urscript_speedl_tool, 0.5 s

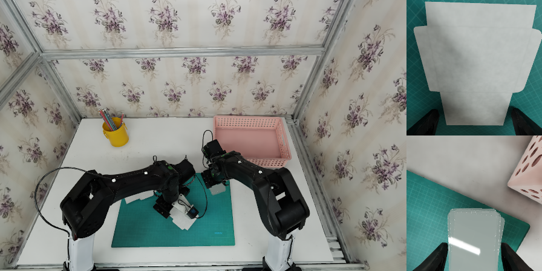R 42 842 471, -12 95 29, 91 -1 41, 60. L -120 862 365, 0 100 -1, -60 -1 -80, 80. Camera 881, 0 76 64, 100 0 0

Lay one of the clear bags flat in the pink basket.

speedl(in_tool([0.019, 0.001, -0.070, 0.00, 0.00, 0.00]), a=5) # right
rq_move(89) # right
speedl(in_tool([0.004, 0.005, -0.074, 0.33, 0.00, -0.01]), a=5) # left
rq_move(34) # left
